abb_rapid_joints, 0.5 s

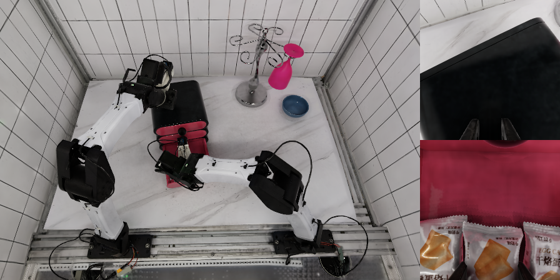R joints 64 123 87 -35 26 50, 268 89 38, 52 8 -85, 17 -98 2, 43. L joints -18 104 93 -39 -1 -1, 469 150 200, 60 -19 -78, -31 -95 0, 22. Camera -109 22 884, 50 -2 -86, -3 -100 1
T_ROB_R: MoveAbsJ [64.2,122.7,86.8,-35.2,25.8,50.0], vmax, fine, tool0;
T_ROB_R: g_MoveTo 42.6;
T_ROB_L: MoveAbsJ [-18.3,104.3,93.2,-39.2,-0.7,-0.7], vmax, fine, tool0;
T_ROB_L: g_MoveTo 22.2;

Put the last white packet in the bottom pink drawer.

T_ROB_R: MoveAbsJ [63.5,122.7,86.5,-35.0,24.0,49.9], vmax, fine, tool0;
T_ROB_R: g_MoveTo 41.1;
T_ROB_L: MoveAbsJ [-18.4,105.9,92.2,-40.3,-0.3,-0.5], vmax, fine, tool0;
T_ROB_L: g_MoveTo 21.7;
